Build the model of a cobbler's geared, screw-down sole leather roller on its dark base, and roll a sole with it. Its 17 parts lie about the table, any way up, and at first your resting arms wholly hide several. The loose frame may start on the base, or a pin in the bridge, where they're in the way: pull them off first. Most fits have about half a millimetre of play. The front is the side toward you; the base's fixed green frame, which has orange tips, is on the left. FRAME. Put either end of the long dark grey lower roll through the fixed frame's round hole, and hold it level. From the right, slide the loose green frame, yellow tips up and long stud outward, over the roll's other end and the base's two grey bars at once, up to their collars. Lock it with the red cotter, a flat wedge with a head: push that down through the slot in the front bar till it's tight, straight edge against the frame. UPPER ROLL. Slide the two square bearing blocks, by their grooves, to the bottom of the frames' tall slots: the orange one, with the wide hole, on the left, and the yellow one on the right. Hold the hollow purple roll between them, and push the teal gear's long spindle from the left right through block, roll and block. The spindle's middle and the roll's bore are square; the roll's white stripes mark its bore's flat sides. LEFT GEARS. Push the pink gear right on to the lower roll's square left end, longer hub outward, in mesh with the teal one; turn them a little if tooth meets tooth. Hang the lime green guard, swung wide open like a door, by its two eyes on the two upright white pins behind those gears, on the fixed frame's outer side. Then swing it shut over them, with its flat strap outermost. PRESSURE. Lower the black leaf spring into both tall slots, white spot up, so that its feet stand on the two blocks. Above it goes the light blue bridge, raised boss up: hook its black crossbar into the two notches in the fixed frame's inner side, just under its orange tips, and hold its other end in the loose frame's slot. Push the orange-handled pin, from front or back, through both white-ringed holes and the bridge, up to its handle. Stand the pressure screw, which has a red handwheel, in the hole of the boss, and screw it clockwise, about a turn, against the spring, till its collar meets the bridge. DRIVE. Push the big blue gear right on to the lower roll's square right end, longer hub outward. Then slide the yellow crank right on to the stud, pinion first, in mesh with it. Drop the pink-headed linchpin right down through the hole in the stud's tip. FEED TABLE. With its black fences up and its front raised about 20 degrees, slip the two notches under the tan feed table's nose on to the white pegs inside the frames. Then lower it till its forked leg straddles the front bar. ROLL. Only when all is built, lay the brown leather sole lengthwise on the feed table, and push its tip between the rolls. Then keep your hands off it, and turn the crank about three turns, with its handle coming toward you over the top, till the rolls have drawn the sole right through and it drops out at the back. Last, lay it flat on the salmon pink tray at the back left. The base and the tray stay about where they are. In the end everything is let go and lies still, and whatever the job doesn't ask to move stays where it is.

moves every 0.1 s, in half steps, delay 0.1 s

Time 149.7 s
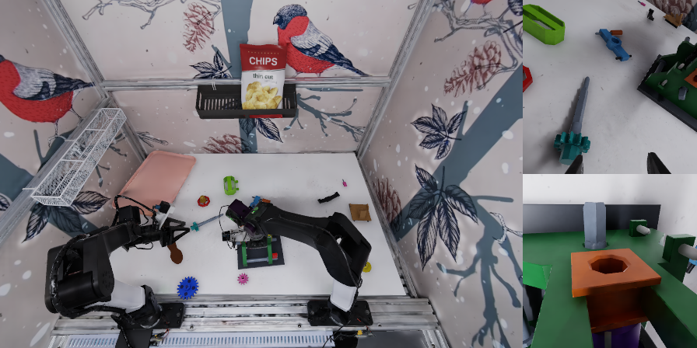C551 R497706343498597524488476596032 L433701350576546546561474425045

L459560513588520551500
L479550518572518543500
L500528525554514531500
L506512531537510520500
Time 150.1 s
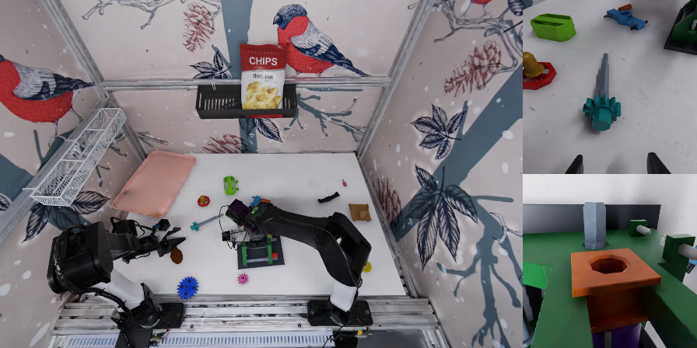C551 R497706343498597524488476596032 L427713350571544556557512419045

L507498526527506514500
L503494520516504508500
L501494512509500505500
L502496505
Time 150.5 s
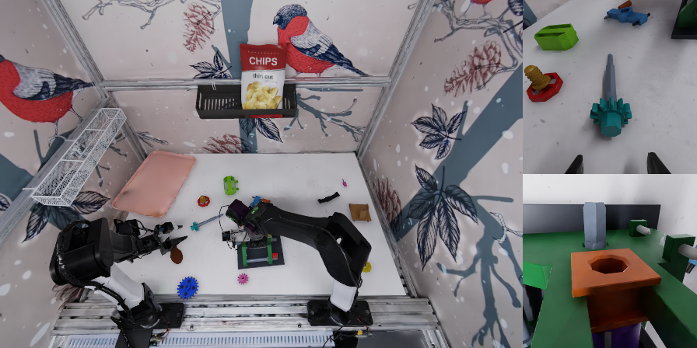C551 R497706343498597524488476596032 L428714353570541559553527419045

L503498504
L504498502
L504500500
hold
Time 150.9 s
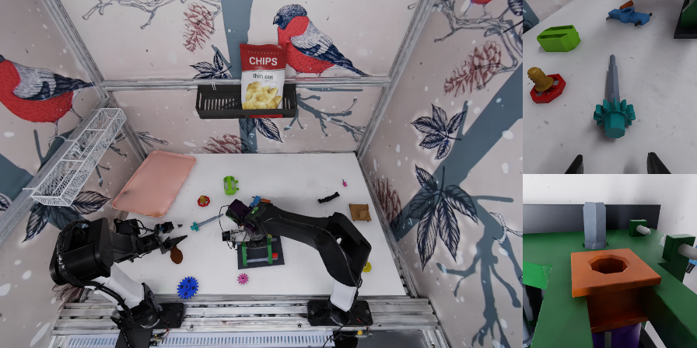C551 R497706343498597524488476596032 L428714353569541559553528420045

hold
hold
hold
L511506508501502498500
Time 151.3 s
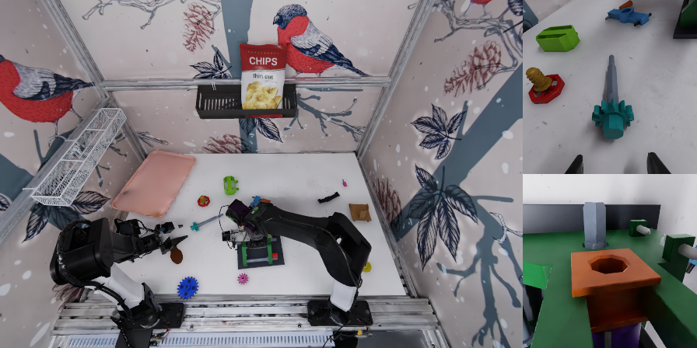C551 R497706343498597524488476596032 L428714353569541559553528420045

L520510517
L524514519
L518512521
L511508522
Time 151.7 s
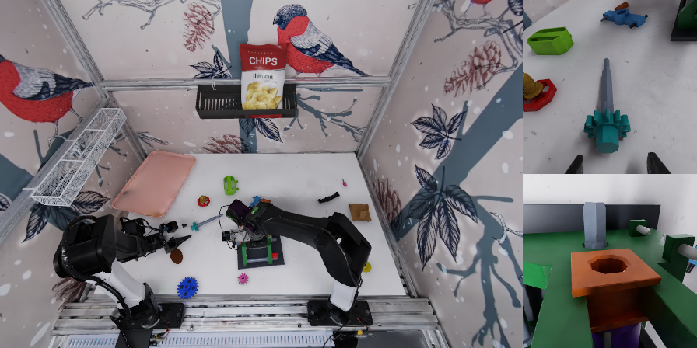C551 R497706343498597524488476596032 L432716354571541558551527418045

L509506521
L509506518
L508506515
L506506514
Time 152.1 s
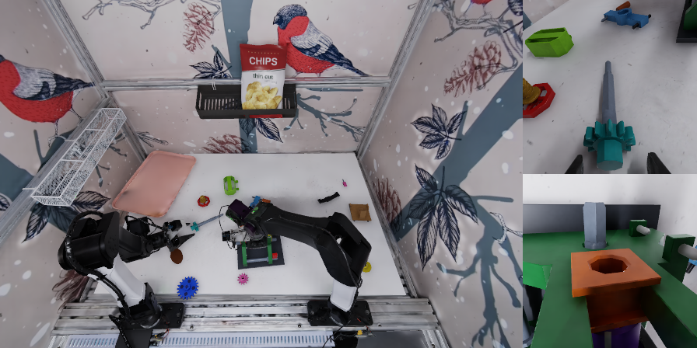C551 R497706343498597524488476596032 L434717357571540558551527419045

L509508514
L505506512
L501504507
L497502505
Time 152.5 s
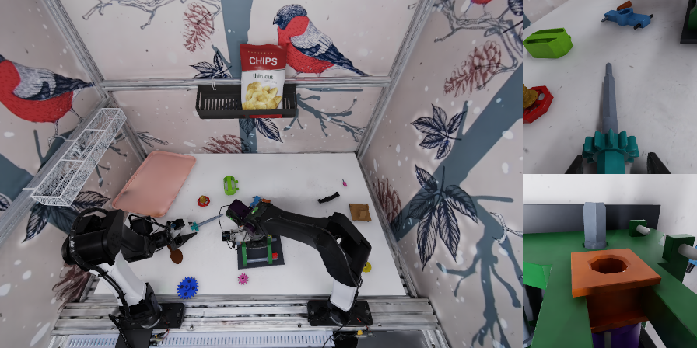C551 R497706343498597524488476596032 L436718358571540558551527419045

L496504503
L496504503
L497504501
L497504501500500500488
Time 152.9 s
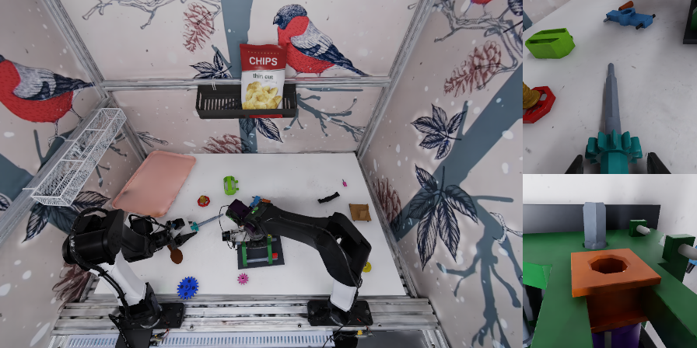C551 R497706343498597524488476596032 L435718358570540559552528419045

L500502500500502500488
L500502500500502500493
hold
hold
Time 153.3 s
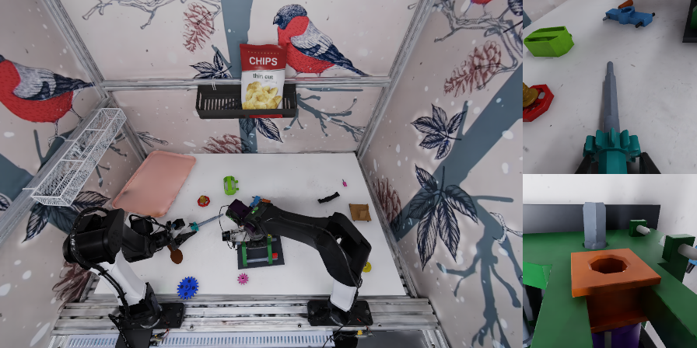C551 R497706343498597524488476596032 L435718358570540559552527419034

hold
L501498503500502500489
L501498503500502500489
L501498503501500498494
hold
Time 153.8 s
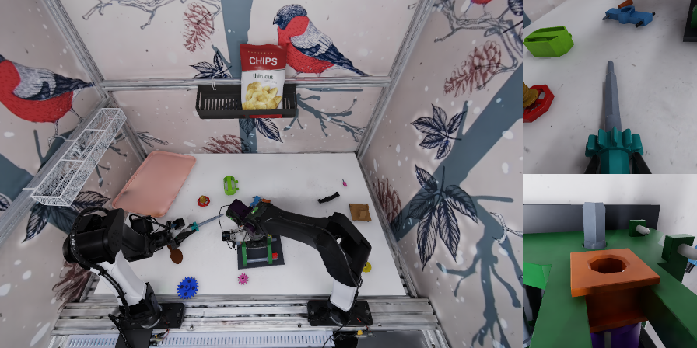C551 R497706343498597524488476596032 L435718359570541558551528419024

hold
hold
L501496498501500498477
L501496498500500500477
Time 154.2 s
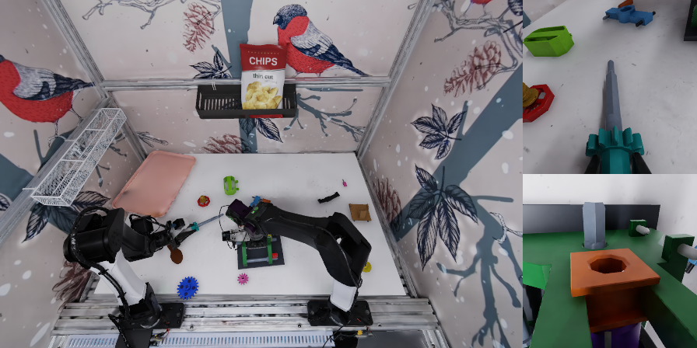C551 R497706343498597524488476596032 L435719359570541558551528419021

L502498496500500500484
L502498496500500500484
L501498498500500500484
hold
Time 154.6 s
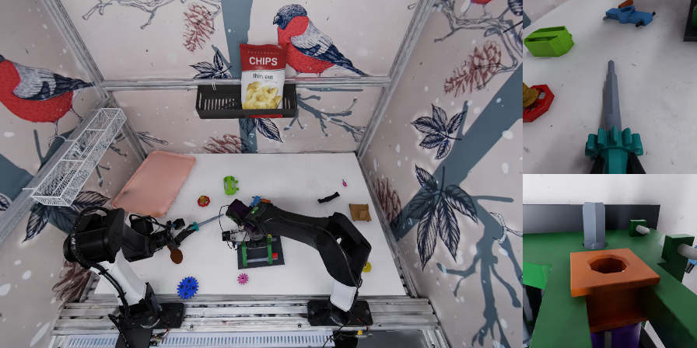C551 R497706343498597524488476596032 L435719359570540558551528419018

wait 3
L498484499
L498470499
L501454498498502499490
L502452496494504499490
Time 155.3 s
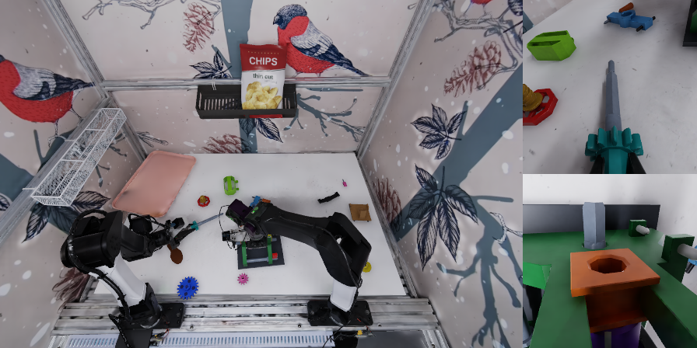C551 R497706343498597524488476596032 L435715359570540559551529419018

L505470487481508497490
L507486479471514496490
L511498467464516495490
L513502459463518494490
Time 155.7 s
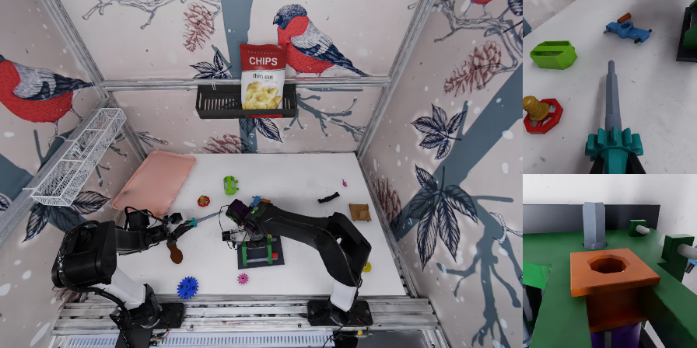C551 R497706343498597524488476596032 L436710358572544554549523416018

L516494448462520491490
L518484444463522489490
L520474436461524484490
L524468429458524480490
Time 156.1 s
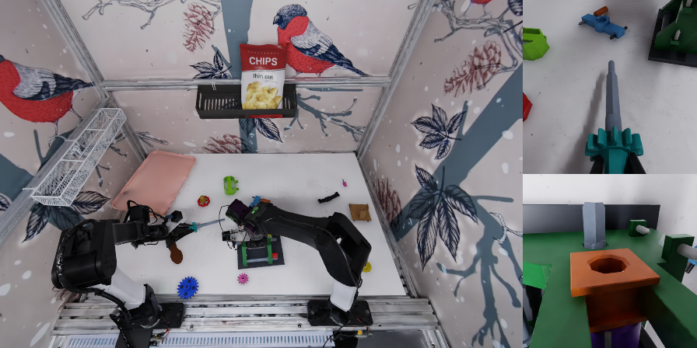C551 R497706343498597524488476596032 L437709353577550540542507409018

L526468421451524472490
L529470416445526467490
L528474417440524459490
L528470422438524454490
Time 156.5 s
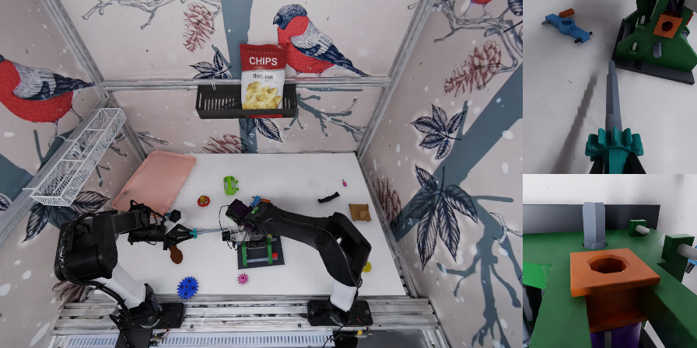C551 R497706343498597524488476596032 L440706344585549520530486406018

L539470439446518453490
L548472455453512457490
L550470474469506468490
L549474489480502478490
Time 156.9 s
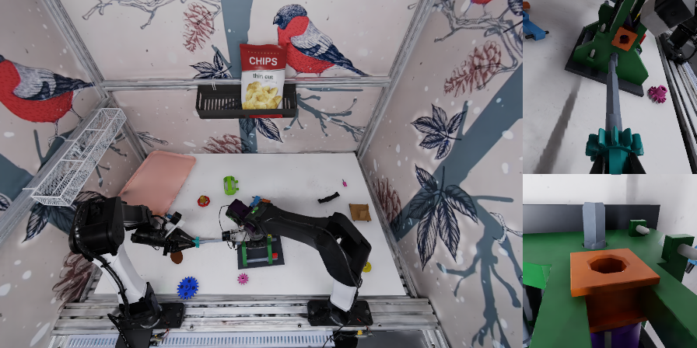C551 R497706343498597524488476596032 L445705335594535500516459410018

L530478500487498486490
L515484501489496492490
L504488500489494494490
L503488499491496495490
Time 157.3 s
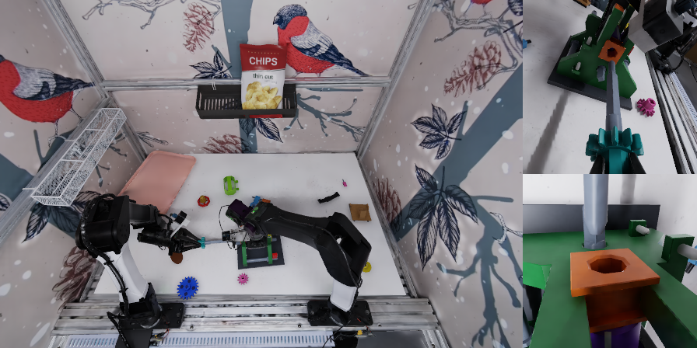C551 R497706343498597524488476596032 L450703335595530497512455411018

L502488496491496495490
L502488496493496496490
L502490496493498496490
L502492496493498496490
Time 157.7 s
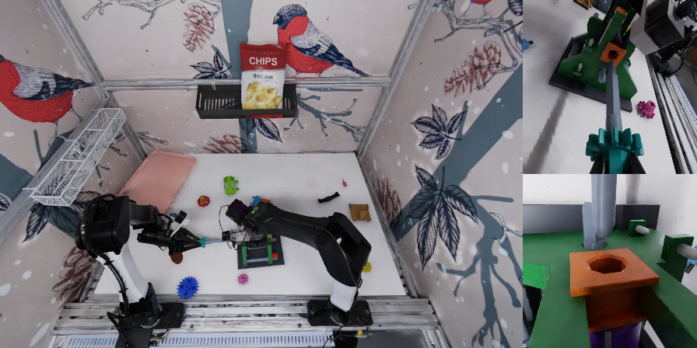C551 R497706343498597524488476596032 L450703335596530498512454412018

L501494498495500497490
hold
hold
hold
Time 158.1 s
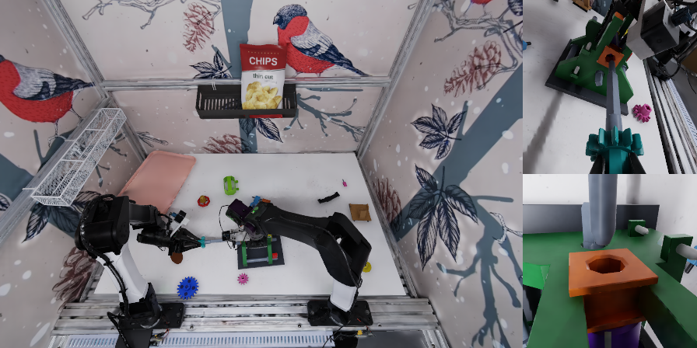C551 R497706343498597524488476596032 L450701334596528498512451414018

hold
L498504504
L499504502
L500504500
